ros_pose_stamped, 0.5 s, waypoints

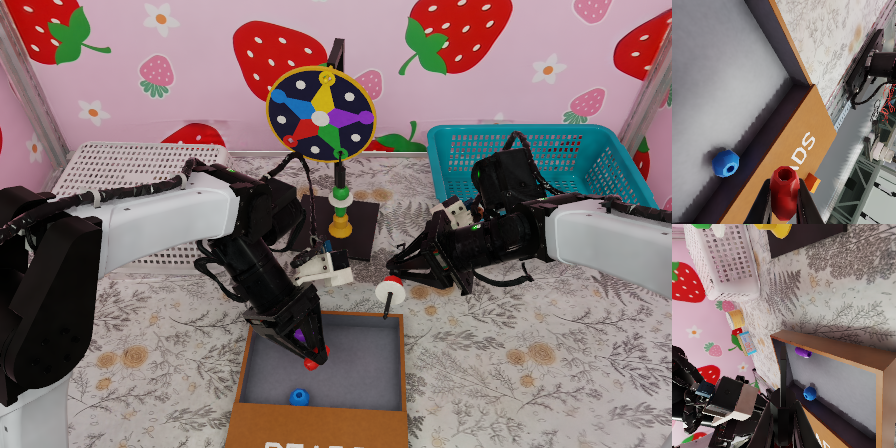R 342 -83 141, 16 80 -58, -25 -53 -81, 14. L 226 32 111, -44 -53 -72, -49 -53 69, 17. Camera -119 0 714, 69 1 -73, 1 -100 0
right_pose: {position: {x: 0.3424, y: -0.0833, z: 0.1409}, orientation: {x: -0.875, y: 0.151, z: -0.014, w: 0.460}}
right_gripper: {position: 0.0144}
left_pose: {position: {x: 0.2263, y: 0.0320, z: 0.1114}, orientation: {x: 0.867, y: -0.330, z: -0.120, w: 0.354}}
left_gripper: {position: 0.0174}

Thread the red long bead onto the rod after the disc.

right_pose: {position: {x: 0.3550, y: -0.0285, z: 0.1225}, orientation: {x: -0.875, y: 0.170, z: -0.010, w: 0.453}}
right_gripper: {position: 0.0000}
left_pose: {position: {x: 0.2227, y: 0.0266, z: 0.1360}, orientation: {x: 0.865, y: -0.221, z: -0.123, w: 0.432}}
left_gripper: {position: 0.0107}
